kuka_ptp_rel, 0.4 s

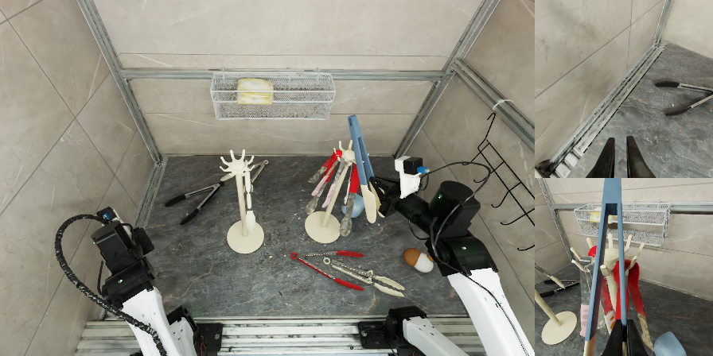R joints 6 50 59 -20 -22 -2, 298 -210 377, 86 47 -17, 47 -88 -5, 6. L joints 36 39 47 -43 0 0, 204 454 244, 67 48 -57, 59 -81 0, 11. Camera -115 85 886, 64 -2 -77, -1 -100 1

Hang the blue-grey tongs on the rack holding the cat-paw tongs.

R: PTP_REL {A1 0.95, A2 -9.05, A3 -15.04, A4 11.11, A5 1.70, A6 2.41}
R: GRIP(0.0)
L: GRIP(11.5)
